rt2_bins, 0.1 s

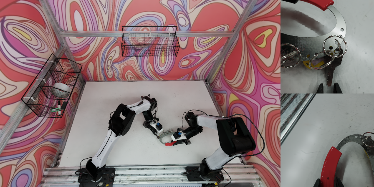R 163 -152 43, -28 72 -63, 93 36 -1, 18. L 245 -45 15, -58 -37 -72, -56 83 2, 14. Camera -118 59 880, 63 0 -77, -1 -100 0

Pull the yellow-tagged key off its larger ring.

0 128 128 128 128 128 128 255 128 128 128 128 129 128 216
